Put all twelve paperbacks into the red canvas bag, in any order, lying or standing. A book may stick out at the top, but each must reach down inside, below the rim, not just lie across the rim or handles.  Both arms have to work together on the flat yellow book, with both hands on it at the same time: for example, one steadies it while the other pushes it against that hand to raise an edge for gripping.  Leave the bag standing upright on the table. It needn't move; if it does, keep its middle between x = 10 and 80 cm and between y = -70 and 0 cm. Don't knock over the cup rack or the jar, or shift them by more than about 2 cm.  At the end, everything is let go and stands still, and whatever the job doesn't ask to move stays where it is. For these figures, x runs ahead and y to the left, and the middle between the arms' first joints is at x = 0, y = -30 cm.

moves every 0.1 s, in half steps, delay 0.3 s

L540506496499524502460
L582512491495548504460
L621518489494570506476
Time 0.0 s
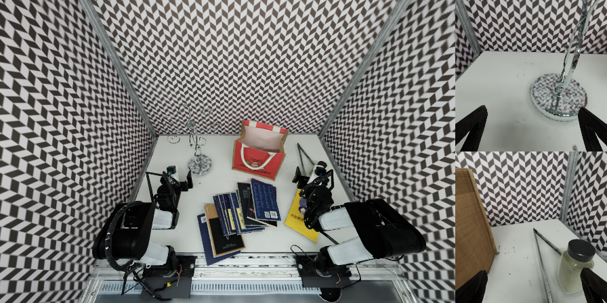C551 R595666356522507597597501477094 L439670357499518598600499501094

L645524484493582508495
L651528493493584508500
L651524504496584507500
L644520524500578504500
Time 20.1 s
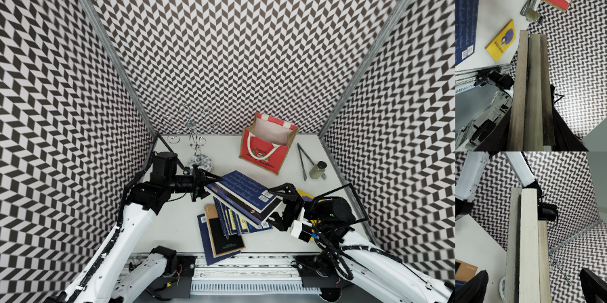C551 R526623297402480506521416549093 L491626318592533519521415548034

hold
R499504502499502497460
R500506500499502497460
R500504500499502497460
R499502502501502498460
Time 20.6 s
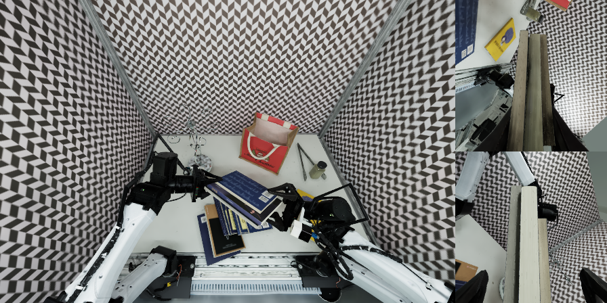C551 R526623297402480506521416550083 L491626318593533518521415548034

R498504503501502498460
R500500504501504498466
R500498504503504499466
R500500504501504498466
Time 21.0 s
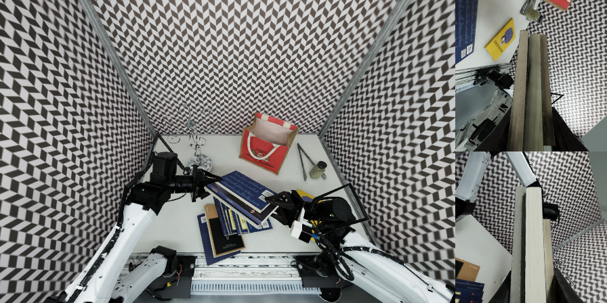C551 R526623297402481506520416550035 L491626318593533519520415549034

R500498504
R500498504
R500498504
R500498504
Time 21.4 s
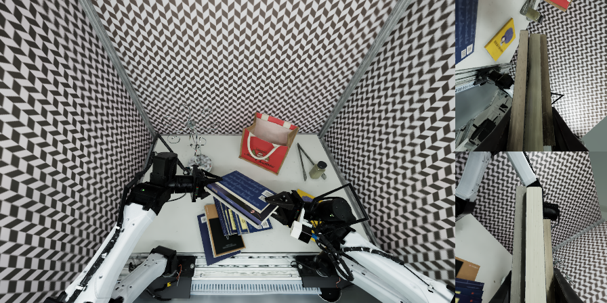C551 R526623297402481507520415550034 L491626318593533519521415549034

R499496502
R499496502
R501496503
R501496503
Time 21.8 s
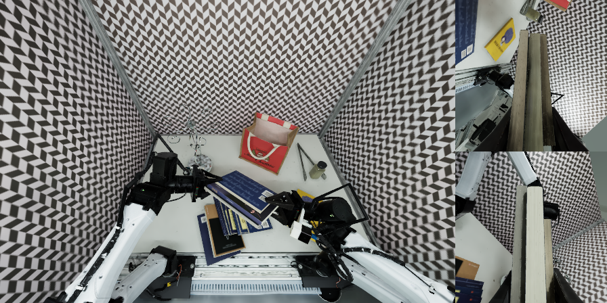C551 R526624297402481507520415549034 L491626318593533519521415548034

R502494501
R500494500
R500496500
R500496500 L500502500499500502540
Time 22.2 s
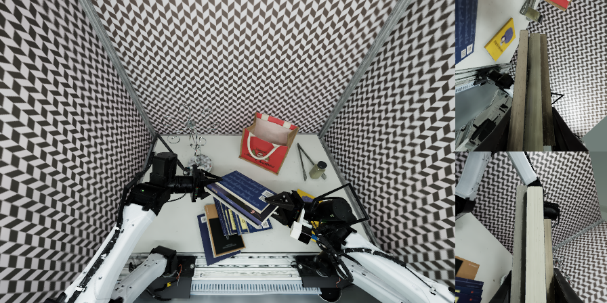C551 R526623297402482507519415549034 L491626318593533519520415548034

R500494500 L500502500499500502540
R502494501 L499502502499500502540
R505478496512500507490 L498510508497496505523
R506472490515498509490 L498510511497496505517
R504470486519498511490 L498512511497496505507
R504468486519498511490 L498516511497496505500
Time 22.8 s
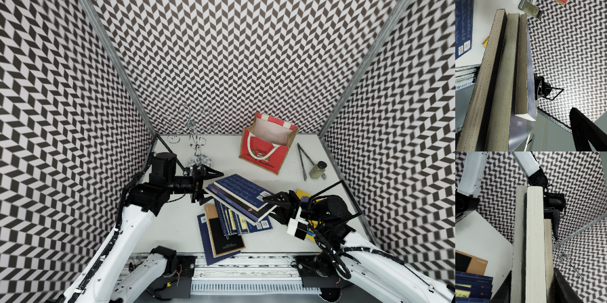C551 R525627299401486509516419556034 L492624317594531517520414547081

R504468489519498511490 L498516508497496505500
R506470490517498510490 L496514507497496505500
R506472490518498509490 L478510487497500505500
R505476491516500508490 L460506466495506504500
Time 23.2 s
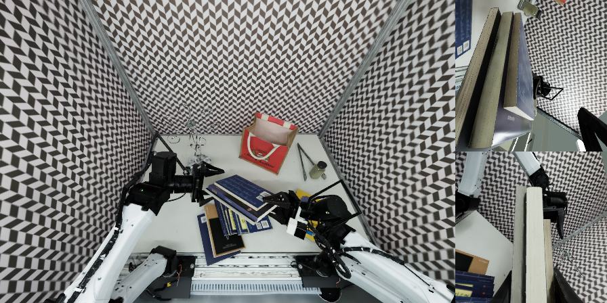C551 R525627299401486510517419556034 L492624317594531517520414547093

R502488497510502503490 L445494455496508502500
R501498503503504499490 L445484444497510498500
R506504506494508494490 L453486439498512496500
R511504509488514488490 L460492439493512496500
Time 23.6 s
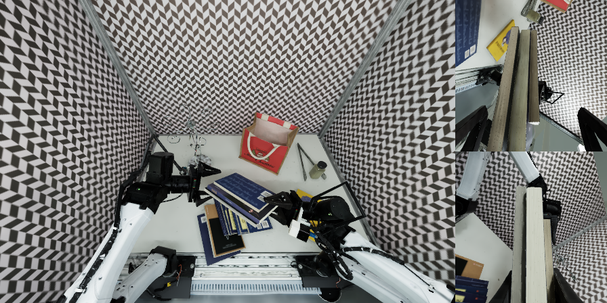C551 R526625297402483507518417552034 L487625318592534520521415548093

R520492517484524484490 L464496443496510495500
R527478525485534479490 L466494447499508495500
R535456558486546473490 L461512460510502503500
R542444586487558467490 L456530476520498510500
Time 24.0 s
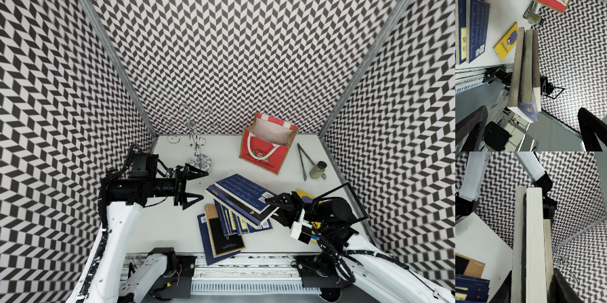C551 R527625296401485508517417553034 L478622313591536521523414546093

R545444620486564461490 L469558505524498519500
R545450634485566458490 L482586526522502525500
R543466647481560458490 L500600542520508528500
R543476647478556459490 L507600555520508528500
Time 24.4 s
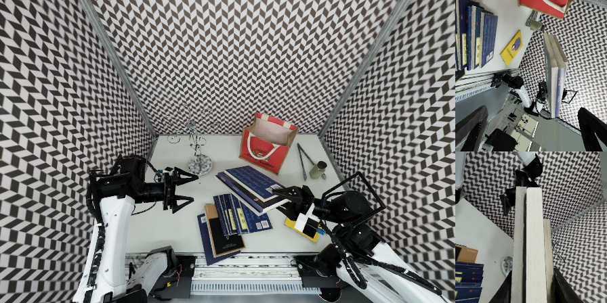C551 R532614302404494528520417552034 L469624312588538527526412539093

R543482642477552461490 L511598563519508527500
R542474632479548464490 L514598567514506527500
R540466627481544470490 L516596566511504525500
R540466627480544474490 L519596562511504525500
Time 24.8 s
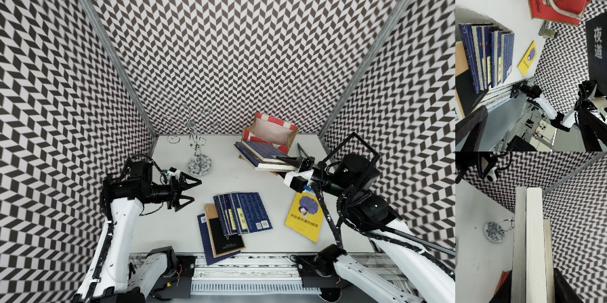C551 R537606328419516556521418554034 L470638317584547527540413528093

R540474624476544478490 L518588552508504521500
R537482620474544482490 L517580545505504519500
R535488609472540488490 L514564532501502514500
R533492597472540492490 L513556517497502510500
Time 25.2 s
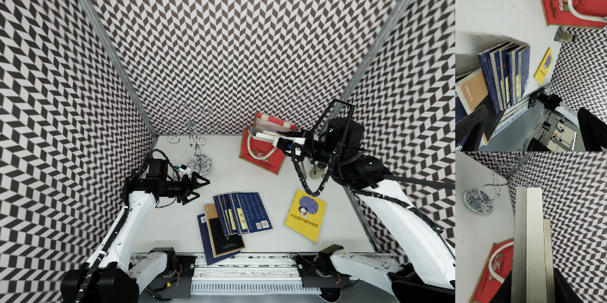C551 R542602351438535571523422558034 L474652325579556524553417519093

R530494579476534497490 L507540504494500506500
R527492563479532499490 L502530497493498503500
R522492546486524501490 L501522491493498500500
R516488535492518502490 L500520488493498500500
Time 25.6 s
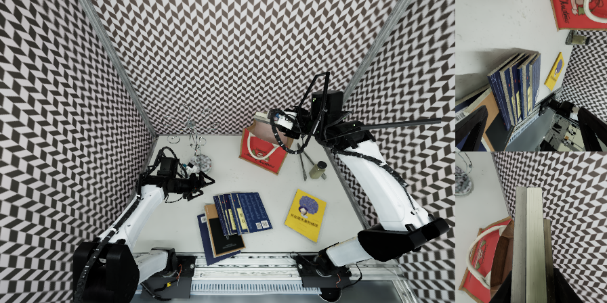C551 R545601373457547577529427562034 L476660331576561524559421515093

R512490514495512501490 L501520487491498499500
R512490500496508502490 L501520487491498499500
R510490492 L501514487493498500500
R508488491 L502506492
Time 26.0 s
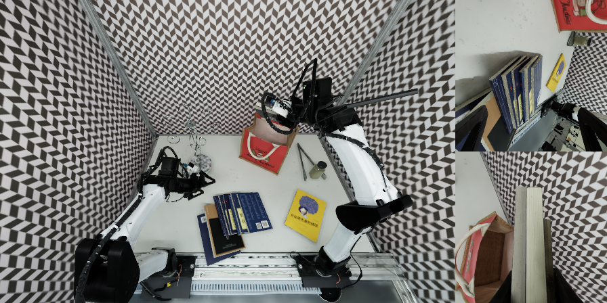C551 R546600383465552578536430562034 L476661332575562524560421515093

R508484491 L500502496
R507484492 L501498498
R506484494
R505490496
